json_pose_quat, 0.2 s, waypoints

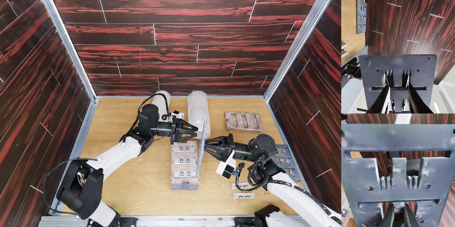R 210 -63 311, 17 98 6, 24 -10 96, 12. L 277 -30 299, -7 -100 -6, 27 -8 96, 23. Camera -111 57 890, 63 0 -78, 0 -100 -1
{"right": {"position": [0.210, -0.063, 0.311], "rotation": [0.032, -0.147, -0.670, -0.727], "gripper": 0.012}, "left": {"position": [0.277, -0.030, 0.299], "rotation": [0.675, 0.725, 0.074, -0.118], "gripper": 0.023}}

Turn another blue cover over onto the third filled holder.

{"right": {"position": [0.212, -0.064, 0.309], "rotation": [0.031, -0.156, -0.669, -0.726], "gripper": 0.000}, "left": {"position": [0.277, -0.030, 0.298], "rotation": [0.676, 0.724, 0.076, -0.115]}}
